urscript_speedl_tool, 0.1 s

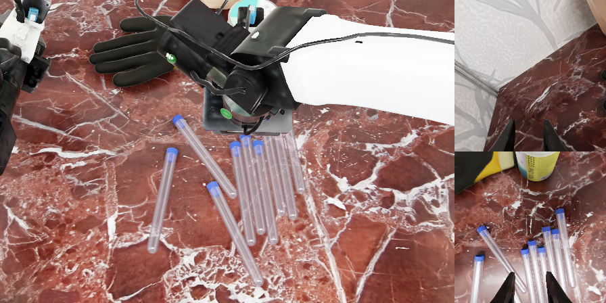R 26 597 410, 0 89 45, 100 1 -3, 32. L -297 592 560, -4 19 98, 81 58 -8, 31. Camera 708, 0 86 51, 100 0 0

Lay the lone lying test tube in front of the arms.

speedl(in_tool([-0.039, -0.082, 0.002, 0.04, -0.19, 0.04]), a=5) # right
rq_move(168) # right
speedl(in_tool([0.011, 0.007, 0.014, -0.01, 0.09, 0.21]), a=5) # left
rq_move(174) # left
